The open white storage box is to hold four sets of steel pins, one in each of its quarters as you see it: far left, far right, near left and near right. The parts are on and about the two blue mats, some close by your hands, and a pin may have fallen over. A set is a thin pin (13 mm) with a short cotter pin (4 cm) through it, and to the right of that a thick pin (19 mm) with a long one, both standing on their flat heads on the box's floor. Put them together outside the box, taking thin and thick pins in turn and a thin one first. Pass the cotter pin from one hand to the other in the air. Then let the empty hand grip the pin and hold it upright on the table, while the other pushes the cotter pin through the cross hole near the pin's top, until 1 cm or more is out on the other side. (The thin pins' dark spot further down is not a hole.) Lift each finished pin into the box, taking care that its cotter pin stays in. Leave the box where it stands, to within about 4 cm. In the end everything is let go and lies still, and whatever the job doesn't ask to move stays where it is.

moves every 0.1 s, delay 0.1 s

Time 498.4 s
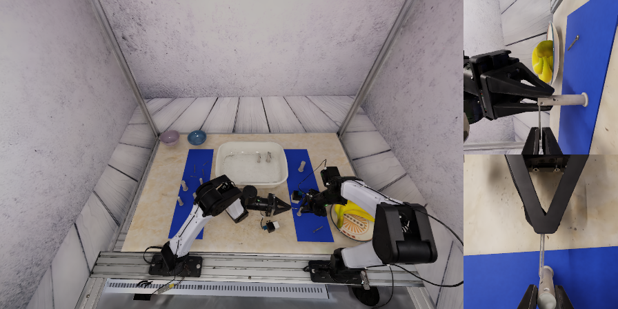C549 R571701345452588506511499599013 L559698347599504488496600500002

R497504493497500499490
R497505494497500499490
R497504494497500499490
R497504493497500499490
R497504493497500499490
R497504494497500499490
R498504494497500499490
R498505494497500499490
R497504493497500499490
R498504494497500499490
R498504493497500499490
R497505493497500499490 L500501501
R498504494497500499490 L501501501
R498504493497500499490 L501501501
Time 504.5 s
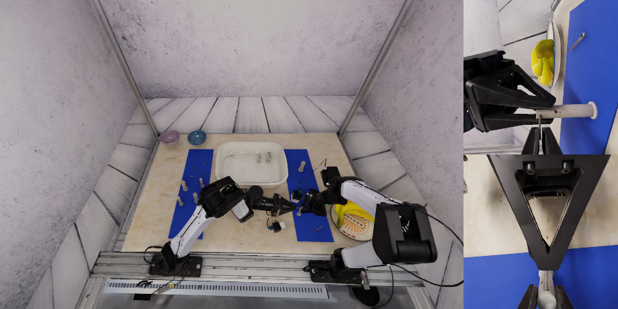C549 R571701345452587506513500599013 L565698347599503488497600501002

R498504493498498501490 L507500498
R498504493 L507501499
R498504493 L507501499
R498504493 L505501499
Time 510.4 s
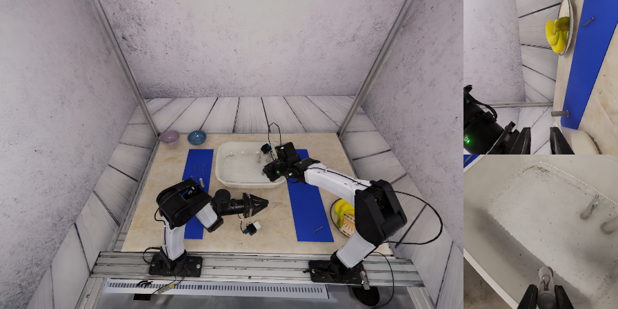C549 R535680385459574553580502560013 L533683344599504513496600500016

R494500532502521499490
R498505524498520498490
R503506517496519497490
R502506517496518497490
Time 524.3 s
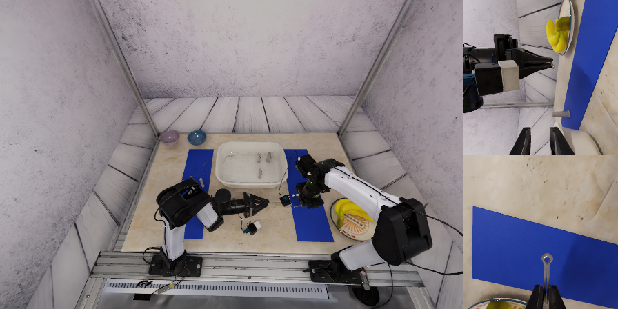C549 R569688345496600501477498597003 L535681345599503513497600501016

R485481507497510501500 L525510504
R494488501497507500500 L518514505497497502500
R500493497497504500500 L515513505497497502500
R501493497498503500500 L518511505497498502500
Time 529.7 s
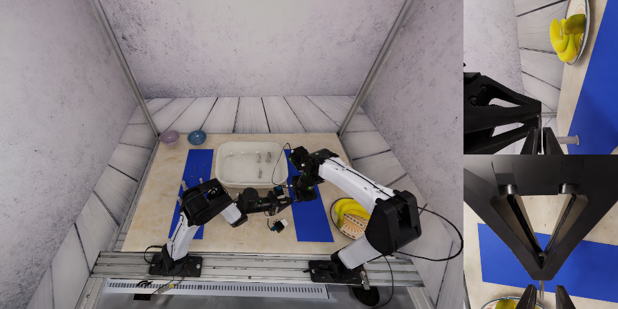C549 R564682348495600499487500599015 L559683347599502513498600500003

R507480498
R509483498500507499500
R509487499501514500500
R509490500502521500500
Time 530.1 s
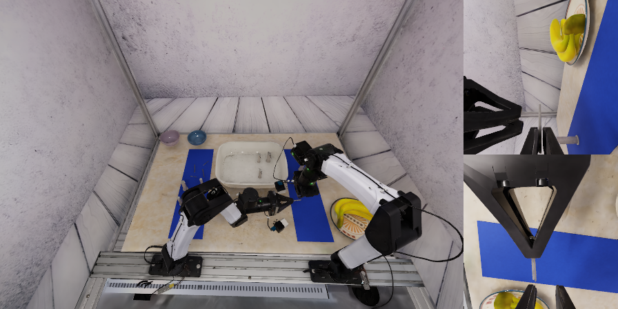C549 R565677350494600501490498599015 L559683347599502513498600500003

R509489504504525500500
R509489507505527500506
R510490510506529500506
R511490513507530499507
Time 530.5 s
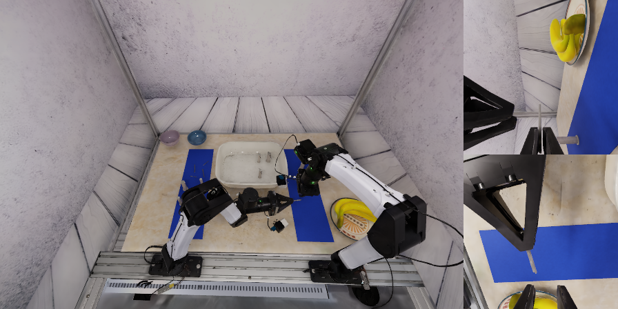C549 R566675351493600505512496599019 L559683347599502513498600500003

R511490515509530499500
R510490517509530499500
R511490518510530499500
R511491520510530499505
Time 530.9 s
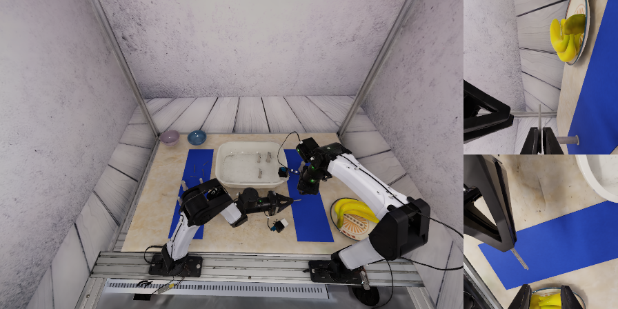C549 R568673354495599510538492592024 L559683347599502513498600500003

R512491521510530500505
R512491522511531500505
R512492523511531500500
R512493524511531499500
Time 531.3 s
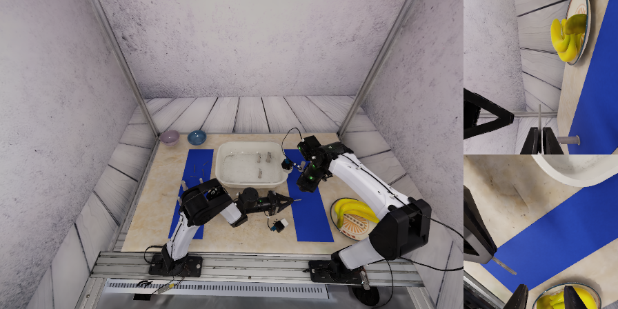C549 R570672357498599516562488578030 L559683347599502513498600500003

R512493525511531499500
R513495527511531499505
R513497528510531499505
R513500528509531498505
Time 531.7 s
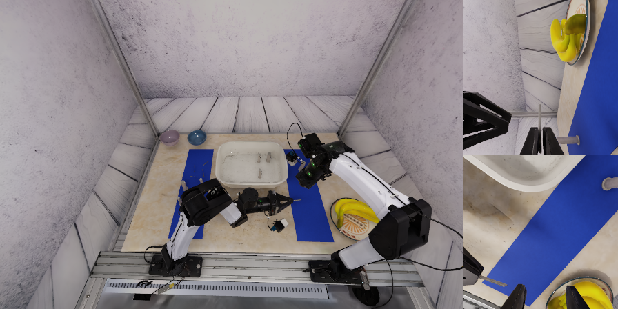C549 R572670362502597523580484557034 L559683347599502513498600500003

R513500529509531498500
R514501530510531498500
R515501530510531498500
R516502531510531498500
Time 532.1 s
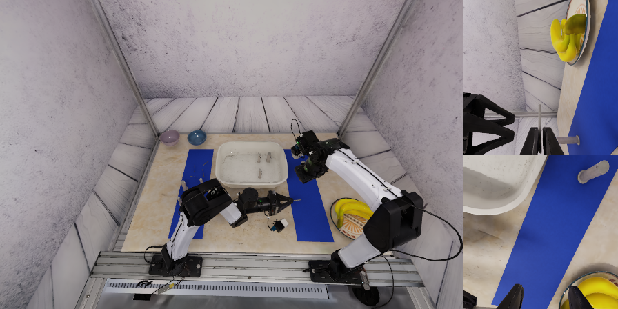C549 R574671368509596526593482532037 L559683347599502513498600500003

R516502531510531498500
R516503532511531498500
R516503532511531498500
R516504532511531498500
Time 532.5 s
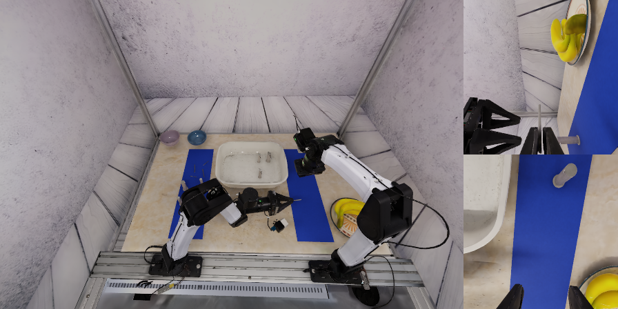C549 R577673375516595528598482505037 L559683347599502513498600500003

R516504533511531498500
R517506533511532497500
R518507533510532497500
R518509532510531497500
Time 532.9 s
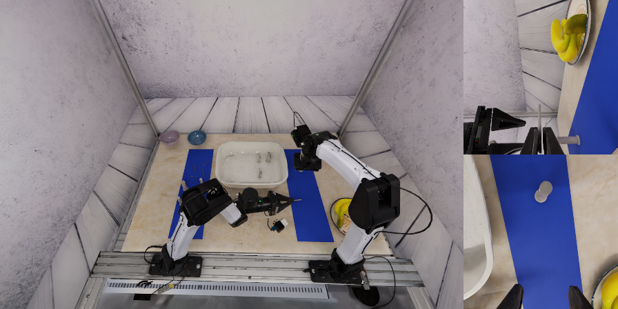C549 R579675383523593528596484477037 L559683347599502513498600500003

R519510531510531497500
R519511530510531496500
R519511530509531496500
R519513529509531496500
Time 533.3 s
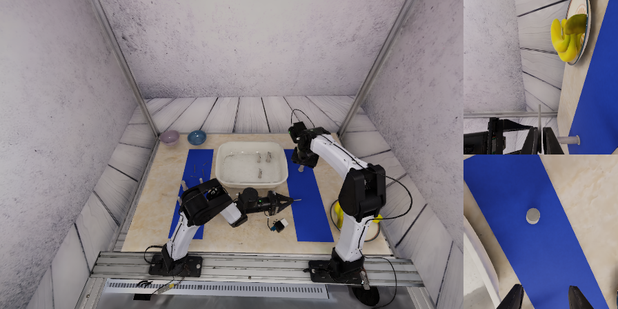C549 R582679393529592527586488450037 L559683347599502513498600500003

R520515527508531496500
R520518524507531495500
R519518522506530495500
R517514514504523494500
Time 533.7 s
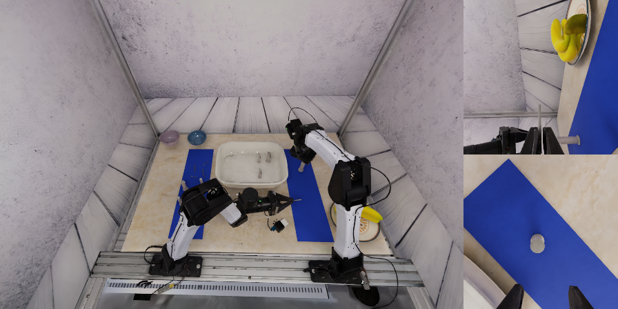C549 R584683402535591524568493427037 L559683347599502513498600500003

R517513509504521494500
R517511506503519494500
R516511508503519494500
R515512507502516494500
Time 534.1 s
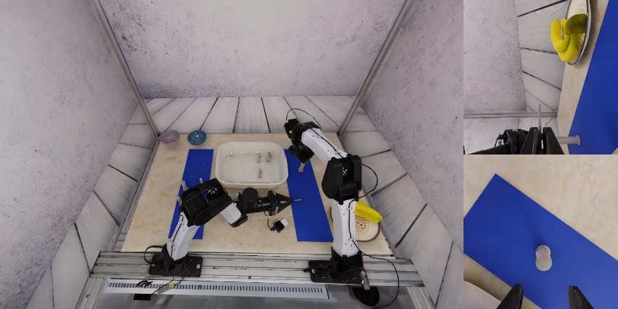C549 R586687406538590521553497415037 L559683347599502513498600500003

R514513503501514493500
R514512500501513493500
R514511501501513493500
R513511502501513493500
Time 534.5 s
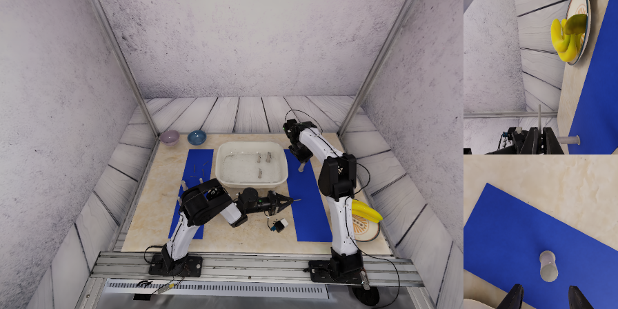C549 R587689408539590518543499410037 L559683347599502513498600500003

R514512502501513493500
R514511500500510493500
R514508498499507493500
R513505498499504493500
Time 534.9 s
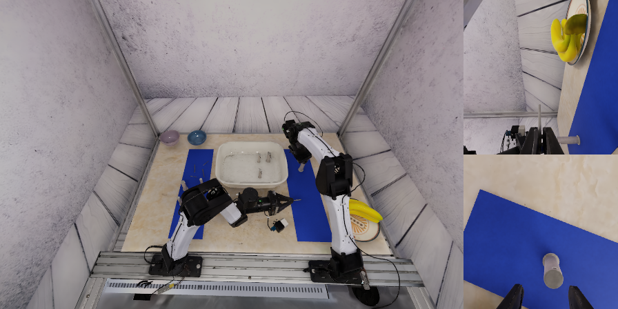C549 R587692409541590515533501406037 L559683347599502513498600500003

R512503499499503492500
R512504499499502492500
R512504499499502492500
R510504499499501493500
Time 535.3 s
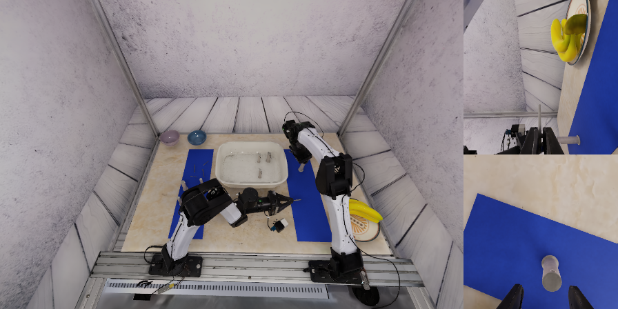C549 R588692409542589515531501405037 L559683347599502513498600500003

R508503499499501495500
R505502499499500497500
R503501499
hold
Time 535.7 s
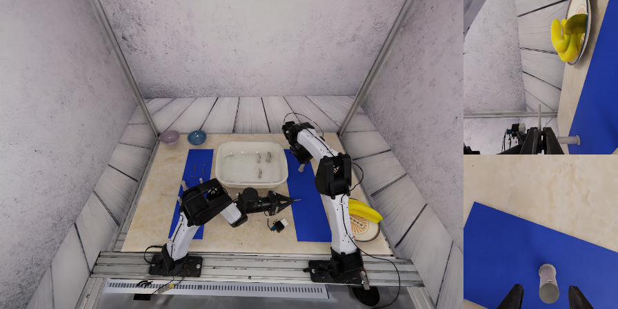C549 R590693409547587514530499405037 L559683347599502513498600500003

R500501499
R499502499
R499502499
R499502499
R499502499
R499501499
hold
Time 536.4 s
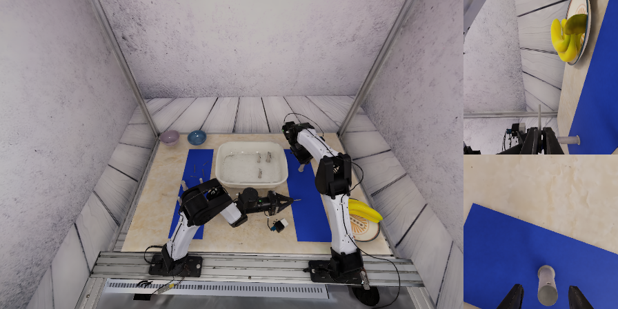C549 R590693408547587514530499405037 L559683347599502513498600500003

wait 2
R495504498500505501500
R491508496500510501500
R492511497500509501500
R494511498501507501500
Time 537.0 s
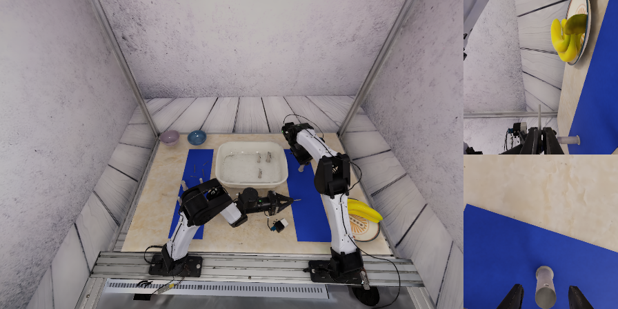C549 R591695408548587511526498403037 L559683347599502513498600500003

R494508498501504501500
R494505499
R494506500
R494508501
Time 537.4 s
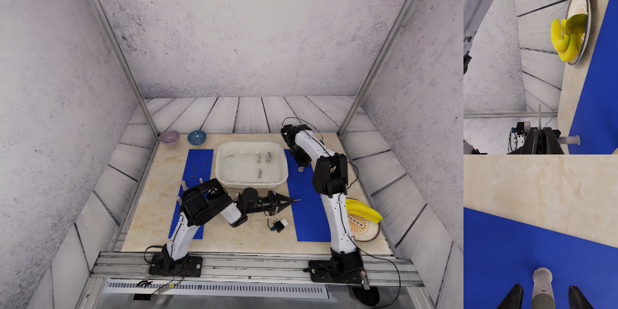C549 R590698407549587508522497402037 L559683347599502513498600500003

R494509501
R494508502
R494506503
R494502504503500501500
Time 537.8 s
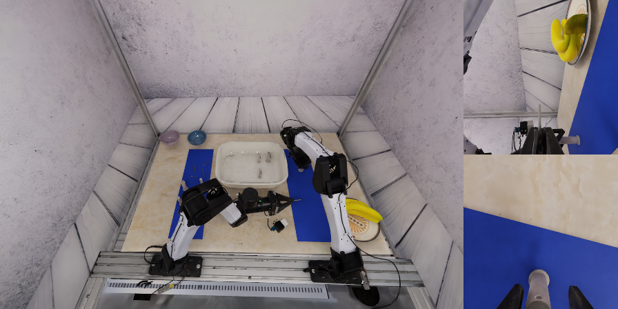C549 R591700406549587507522496402037 L559683347599502513498600500003

R494501504503500501500
R494500504503500501500
R494499503
R494498503
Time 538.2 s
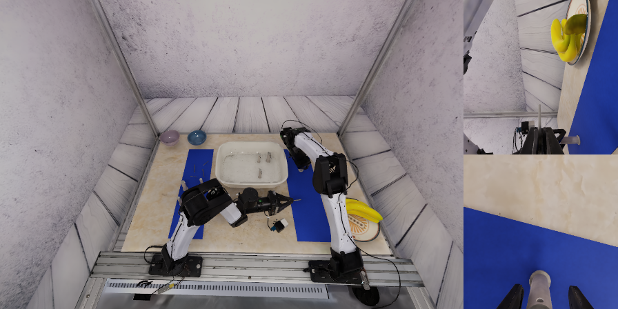C549 R591701406549587507522496402037 L559683347599502513498600500003

R494498503
R495498503
R497498502
R499498501
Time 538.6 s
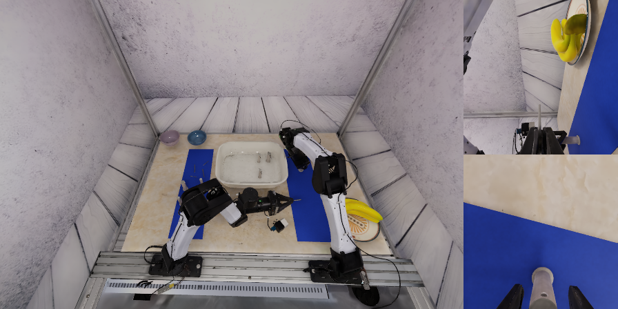C549 R589701407549587509522497402037 L559683347599502513498600500003

R500498501
R500498500
R500498500
R500498500
R500498500
R500498500
R500498500
R500498500
R500498500
R500495500 L500501500500500500490
R500492500
R500492500
R500492500
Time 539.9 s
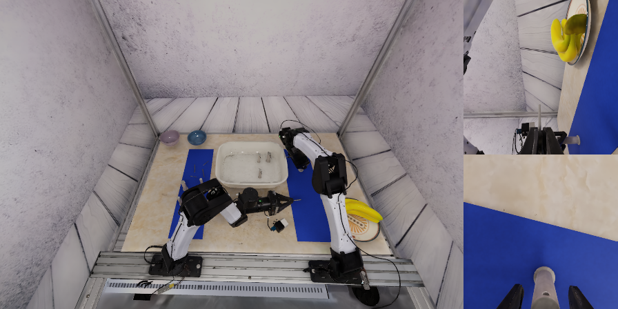C549 R589701407549587509522498402037 L559683347599502513498600500003

R500493500500500501492
R500493500500500501492
R500494501500500500484
R500496500500500500484
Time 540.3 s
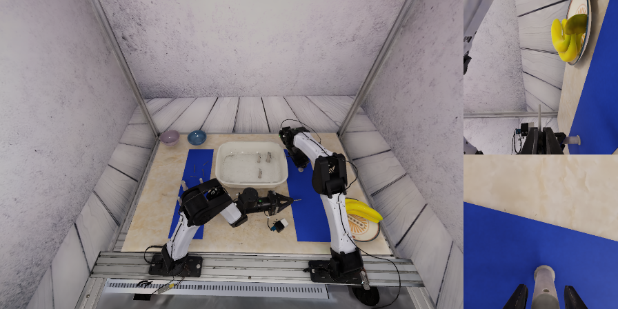C549 R589700407548587509522498402027 L559683347599501513499600500003

R501498500500500500484
R501501499500500500487
R501500499500500499492
R501500499500500499492
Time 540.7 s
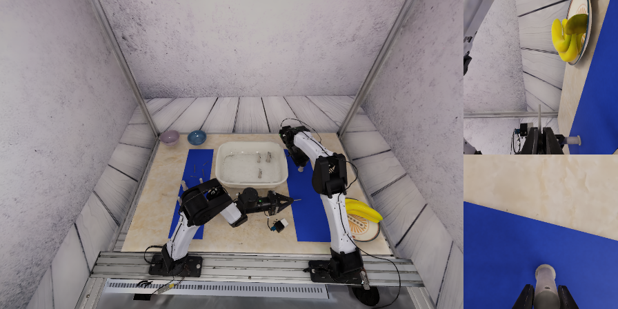C549 R589699407548587509522499402019 L559683347599501513499600500003

R501493499500500499492
R501485499
R499486491500492499490
R497488485501484500490
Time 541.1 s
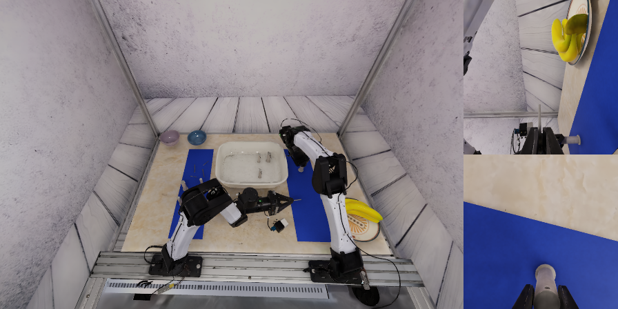C549 R589699407548587509522498402019 L559683347599501513499600500003

R494490479501477500490
R489486485505472501490
R486485494508470502490
R486488496508469502490
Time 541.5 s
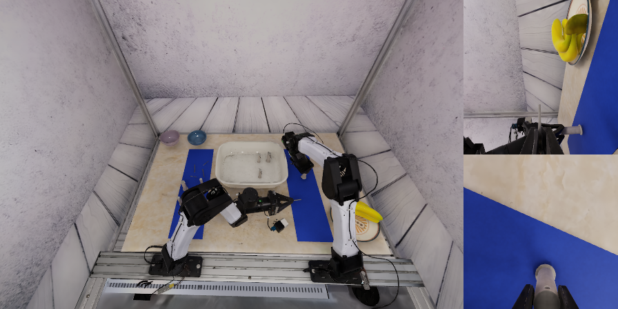C549 R589698395546588512540492409019 L559683347599501513499600500003

R486491497508469502490
R487492496507469501490
R486491495507469501490
R485489496507469502490
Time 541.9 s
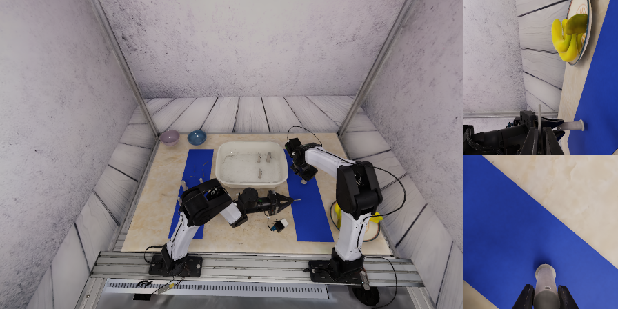C549 R587697387539589524564493423019 L559683347599501513499600500003

R484489496508468502490
R484489496508468502490
R484490495507468502490
R483490496507468502490
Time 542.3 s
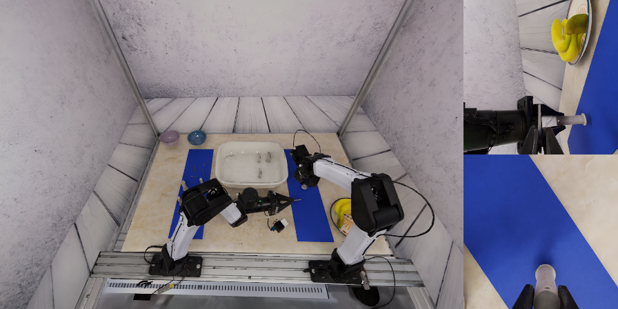C549 R585695379529590534583495444019 L559683347599501513499600500003

R483490496507468502490
R483490495507468502490
R483490495507468502490
R484490496507468503490
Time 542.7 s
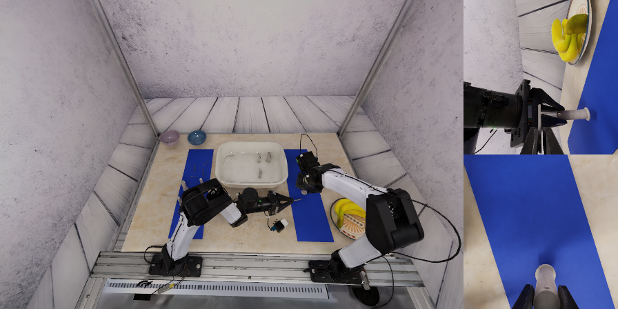C549 R582694371517590540595496470019 L559683347599501513499600500003

R484490497507469503490 L492514501500507501498
R485490497507469503490 L485526501500514502498
R486491502507476503490 L485526501500514502498
R485491502508476503490 L483527497500518501498
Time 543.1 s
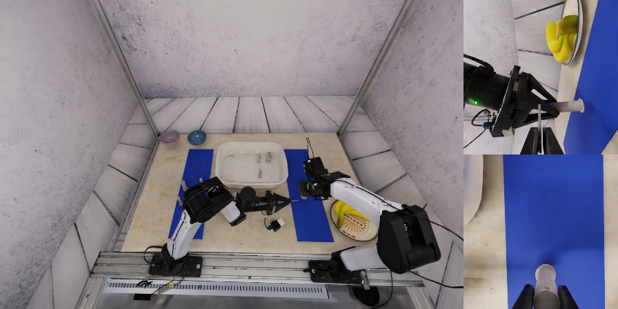C549 R580693365504591542600497497019 L556688349600504509497600498003

R485492500507475503490 L484523491502522499498
R487493502507479503490 L489517489503520498498
R487492501507477504490 L494506492504514498498
R487492498506474504490 L500493491504510497498
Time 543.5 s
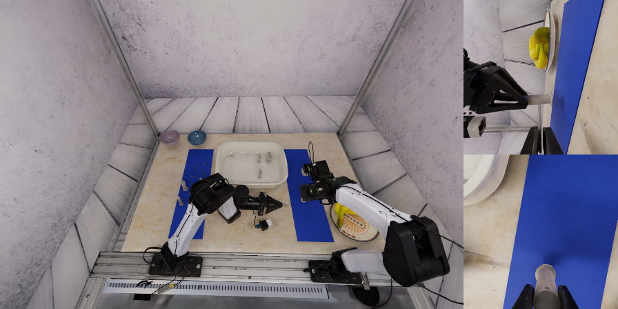C549 R578693361495590542599498516019 L550699350600506495494600496003

R486494493506470504490 L503489494505506497498
R485493491506468504490 L503491496504504497498
R483494490505467504490 L504492497503503498498
R483495490505466504490 L504492498503503498498
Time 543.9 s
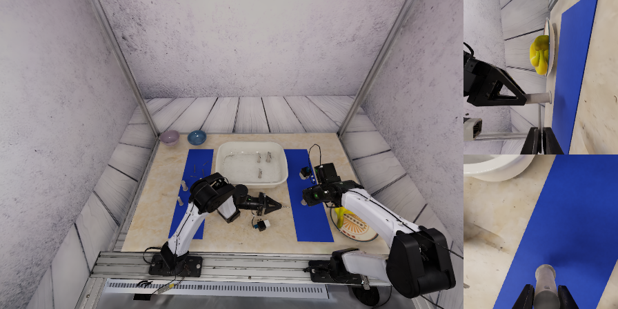C549 R577692357484590540592500538019 L549698348599505490495600498003

R483496489505466504490 L503494499502502499498
R483497489505466504490 L502496500
R483497489504466505490 L501497500
R483497489504466505490 L501498500
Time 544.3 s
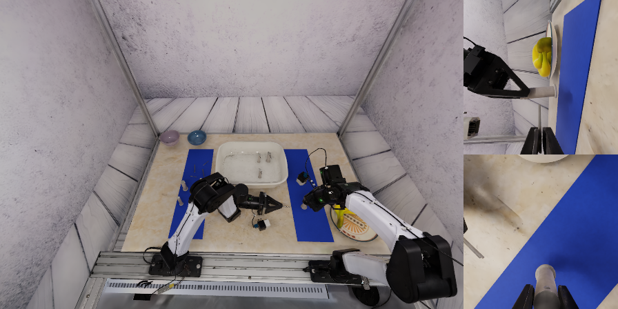C549 R576692352473590534578500562019 L550697348599504488496600500003

R484498490504466506490 L501498501
R484498491504465506490 L500497501
R484498494504465506490 L500497500
R484497496504466507490 L500497500
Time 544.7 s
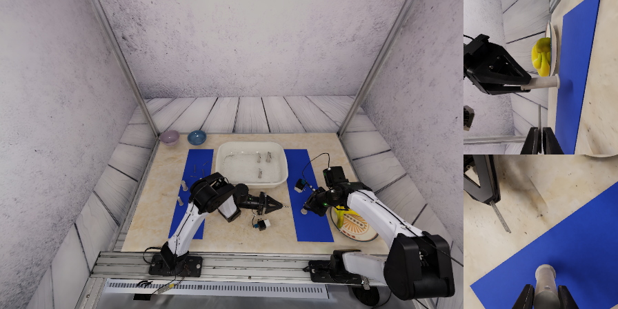C549 R575694346465591523558502582019 L550697348599504488496600499003

R485493501505474507490 L500498500
R486493503505475508490
R487495503505473508490
R488496503504478508490
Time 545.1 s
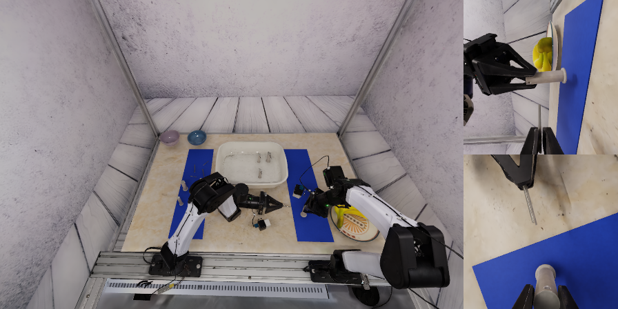C549 R573695344460591514536502593019 L550697348599504488496600500003

R488498503504477508490
R487498502503475508490
R488497504503480508490
R489496505503486508490
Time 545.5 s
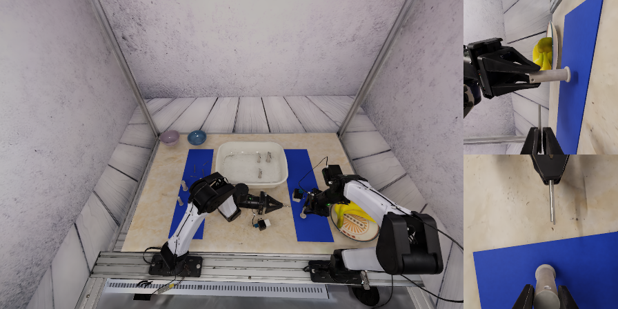C549 R573696343457590505516502599019 L550697348599504488496600500003

R489494504503492508490
R489493504502495508490
R489493505501497508490
R489493505501497508490
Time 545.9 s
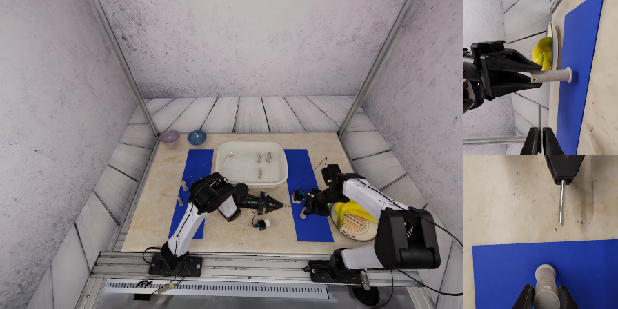C549 R573697343457590503508501600019 L550697348599504488496600500003

R490494505501498507490
R492496503500499506490
R495498501500500504490
R497499501
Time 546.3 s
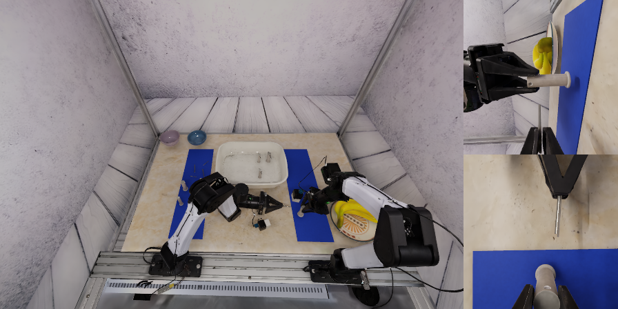C549 R571695344452588502506501600019 L550697348599504488496600500003

hold
hold
hold
R501506501 L504501499
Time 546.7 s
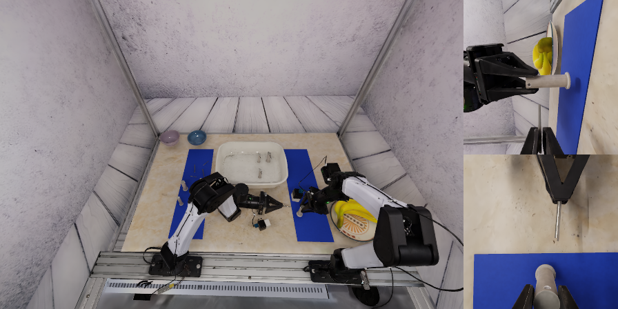C549 R570695344451587502506501600019 L550697348599504488496600500003

R501511501 L508501499
R501511501 L508501499
R501513498 L510502501
R501514496 L510503503
R501513495 L509504504
